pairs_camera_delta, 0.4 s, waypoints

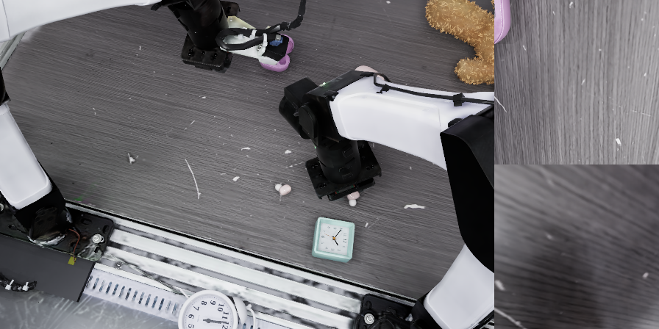R 172 44 728, 32 45 83, 92 -37 -15, 29. L -42 -176 712, 15 20 97, -25 95 -16, 34. Camera 703, 0 -40 -92

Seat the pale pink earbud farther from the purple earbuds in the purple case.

R: position x=+5 y=+5 z=+3 rotation rx=-0.9 ry=+1.7 rz=+0.0 grip=-10 | L: position x=-9 y=+6 z=-6 rotation rx=-3.0 ry=-0.8 rz=+3.8 grip=-1
